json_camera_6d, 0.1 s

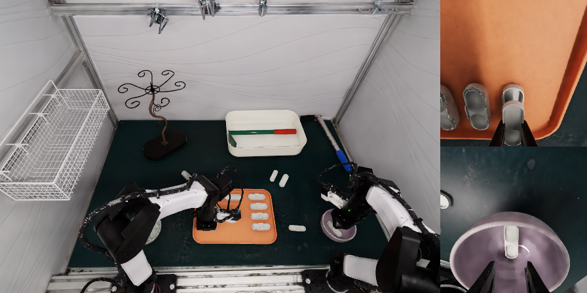R 421 270 816, -1 66 76, 89 -34 30, 33. L -47 282 842, -2 65 76, 2 76 -65, 18. Camera 865, 1 -65 -76
{"right": {"position": [0.421, 0.270, 0.816], "rotation": [-0.454, -0.676, 0.580, 0.891, -0.337, 0.304], "gripper": 0.033}, "left": {"position": [-0.047, 0.282, 0.842], "rotation": [1.000, -0.004, 0.026, 0.020, 0.760, -0.650], "gripper": 0.018}}

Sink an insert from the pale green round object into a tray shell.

{"right": {"position": [0.421, 0.272, 0.817], "rotation": [-0.452, -0.677, 0.581, 0.892, -0.335, 0.304], "gripper": 0.033}, "left": {"position": [-0.047, 0.282, 0.843], "rotation": [1.000, -0.008, 0.027, 0.023, 0.761, -0.648], "gripper": 0.012}}
